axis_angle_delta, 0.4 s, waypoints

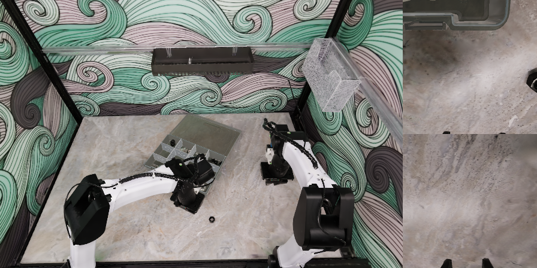R 276 -316 118, 1 1 -100, -4 -100 -1, 26. L 211 -20 71, 2 -7 -100, -48 -87 5, 40. Camera -131 -66 881, 65 0 -76, -2 -100 -2

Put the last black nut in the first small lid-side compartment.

right position: -0.3 -0.1 -0.1; rotation: -0.21 0.87 0.45 1.2; gripper: 2.5
left position: -1.6 -8.4 -1.5; rotation: -0.13 -0.17 -0.98 7.2; gripper: 4.1
